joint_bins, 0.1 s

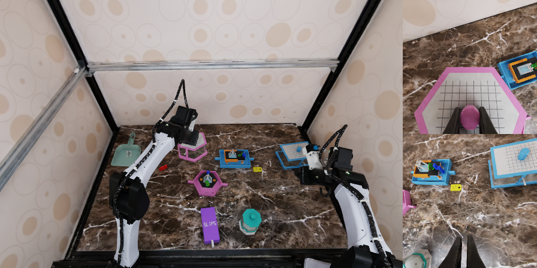R joints -17 73 65 -48 -23 -14, 329 -337 198, 59 23 -77, 13 -97 -19, 8. L joints -23 118 116 -50 -2 -4, 501 100 215, 59 -21 -78, -32 -95 1, 20. Camera -109 38 907, 67 2 -74, 2 -100 -1

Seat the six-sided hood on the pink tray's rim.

128 128 128 128 128 128 21 121 125 126 126 120 120 0
